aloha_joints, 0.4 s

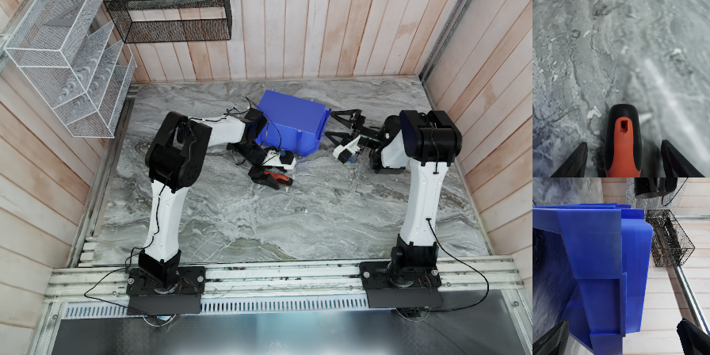R joints -3 133 52 84 -67 -87, 446 -174 91, 44 90 2, 0 -2 100, 90. L joints -30 126 84 -42 44 81, 299 -5 19, -30 -64 -71, -91 41 2, 65. Camera -184 35 842, 51 0 -86, -2 -100 -2
[-0.525, 2.199, 1.460, -0.739, 0.774, 1.417, 0.67, -0.048, 2.316, 0.912, 1.473, -1.171, -1.518, 0.93]

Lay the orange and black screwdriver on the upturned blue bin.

[-0.529, 2.194, 1.456, -0.731, 0.775, 1.405, 0.68, -0.127, 2.215, 0.886, 1.351, -1.245, -1.564, 0.94]
